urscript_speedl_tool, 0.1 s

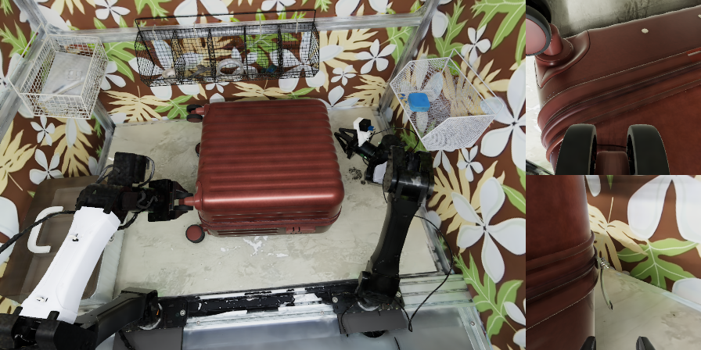R 263 782 667, -71 0 70, 70 0 71, 22. L -226 683 346, 46 81 36, -3 -39 92, 46. Camera 888, -1 85 53, 100 2 0

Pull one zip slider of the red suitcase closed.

speedl(in_tool([-0.010, -0.022, 0.024, 0.41, -0.01, 0.15]), a=5) # right
rq_move(195) # right
speedl(in_tool([0.000, 0.000, 0.000, 0.00, 0.00, 0.00]), a=5) # left
rq_move(248) # left
